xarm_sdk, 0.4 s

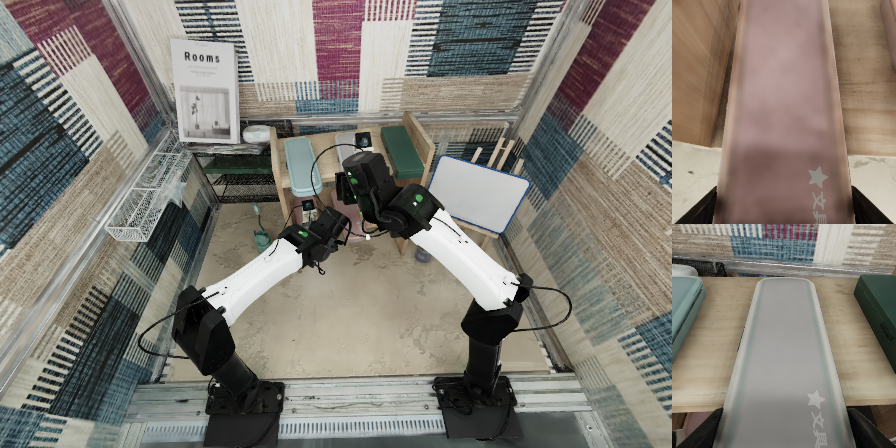R 395 -7 444, 93 10 -35, 11 -99 2, 74. L 364 120 230, 68 15 -71, 20 -98 -1, 74. Camera -129 48 897, 64 0 -77, -2 -100 -2
right.set_servo_cartesian([395.4, -7.1, 443.9, 176.6, -69.3, 9.8])
right.set_gripper_position(677)
left.set_servo_cartesian([364.1, 119.9, 230.2, -179.0, -44.4, 10.8])
left.set_gripper_position(677)

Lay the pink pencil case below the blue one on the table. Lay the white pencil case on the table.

right.set_servo_cartesian([327.5, -27.5, 466.2, 178.1, -73.2, 9.4])
right.set_gripper_position(300)
left.set_servo_cartesian([316.2, 120.8, 241.7, -179.0, -47.6, 8.3])
left.set_gripper_position(302)
